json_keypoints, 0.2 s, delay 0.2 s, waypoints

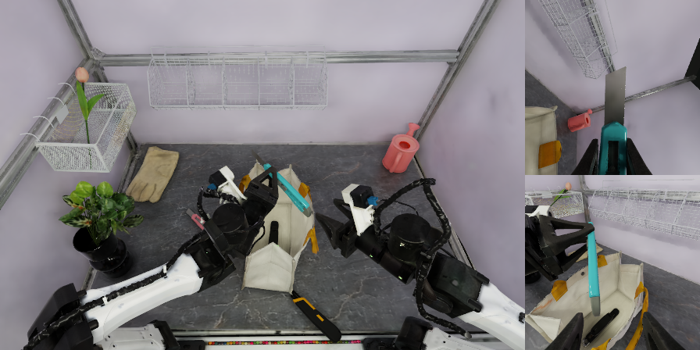R 221 -90 330, 76 61 -20, 62 -78 -2, 54. L 309 35 348, 91 -40 10, -22 -26 94, 24. Camera -115 59 866, 63 -1 -77, -1 -100 0
{"right": {"points": [129.6, -163.7, 354.7, 198.1, -61.2, 330.9, 244.2, -118.9, 329.7]}, "left": {"points": [199.5, 83.2, 336.0, 303.9, 29.2, 369.0, 313.6, 40.7, 327.5]}}

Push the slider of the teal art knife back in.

{"right": {"points": [127.2, -163.4, 341.3, 190.4, -59.3, 310.6, 238.7, -115.4, 309.1]}, "left": {"points": [198.7, 81.8, 336.3, 305.7, 31.2, 358.5, 310.2, 36.4, 339.7]}}
